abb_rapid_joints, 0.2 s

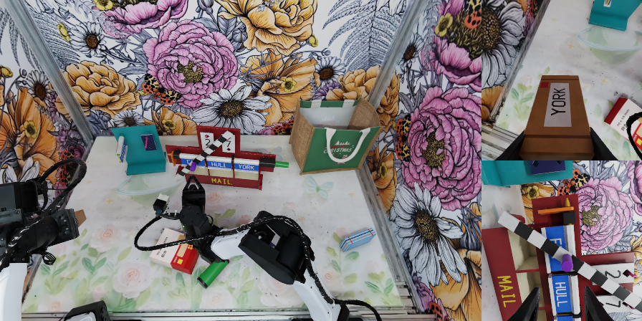R joints 58 125 68 57 50 -83, 387 86 159, 99 15 1, 1 -11 99, 42. L joints 15 51 72 -76 -4 -5, 186 366 264, 54 20 -82, 35 -94 0, 55. Camera -135 -58 885, 65 -1 -76, -1 -100 1
T_ROB_R: MoveAbsJ [57.7,124.9,67.5,57.1,50.0,-83.3], vmax, fine, tool0;
T_ROB_R: g_MoveTo 42.3;
T_ROB_L: MoveAbsJ [14.9,51.0,72.2,-76.2,-3.6,-4.8], vmax, fine, tool0;
T_ROB_L: g_MoveTo 55.5;

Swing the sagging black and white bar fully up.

T_ROB_R: MoveAbsJ [56.2,126.0,69.1,58.9,49.5,-82.8], vmax, fine, tool0;
T_ROB_L: g_MoveTo 44.8;
